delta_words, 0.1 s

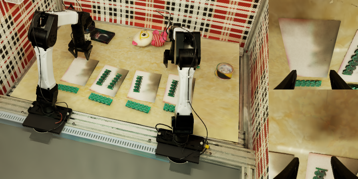R 201 1017 1108, -1 99 17, 100 2 -8, 57. L -275 983 1142, -1 100 -1, 97 1 -26, 58. Camera 1068, 0 73 68, 100 0 0

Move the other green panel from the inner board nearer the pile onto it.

R left 27 up 17 near 10 tipaway 3 cw 2 tipright 2 open 1 L left 13 up 6 away 7 cw 1 close 1
